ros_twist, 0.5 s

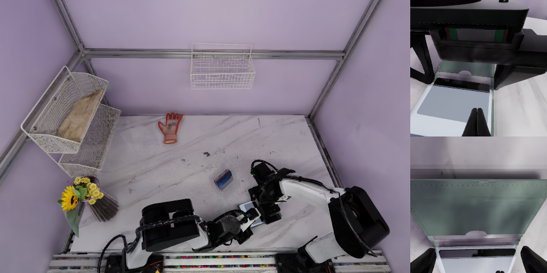R 193 -173 23, -6 9 -99, -94 -33 3, 95. L 147 -133 25, 41 -81 -43, -89 -45 0, 0. Camera -114 67 889, 63 -2 -78, -1 -100 1

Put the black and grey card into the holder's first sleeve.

right_twist: {linear: {x: 0.002, y: 0.003, z: 0.025}, angular: {x: 0.00, y: 0.00, z: 0.09}}
right_gripper: {position: 0.096}
left_twist: {linear: {x: 0.001, y: 0.000, z: 0.000}, angular: {x: 0.00, y: 0.00, z: 0.00}}
left_gripper: {position: 0.000}
